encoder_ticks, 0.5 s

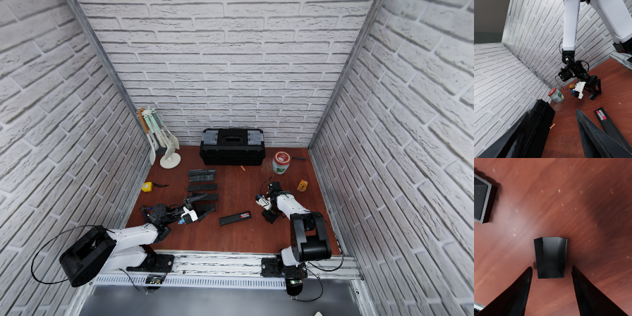R joints 8 86 42 -42 -3 -41, 237 -270 21, 7 5 -100, 74 -67 1, 59. L joints -35 71 12 70 33 39, 203 37 242, 33 -93 17, -62 -35 -70, 69. Camera -112 -102 932, 63 2 -77, 3 -100 -1
2137,3022,2530,1568,2014,1576,59,1651,2851,2188,2840,2426,2493,69

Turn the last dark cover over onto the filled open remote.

2140,3044,2520,1592,2013,1579,60,1651,2851,2188,2840,2426,2493,70
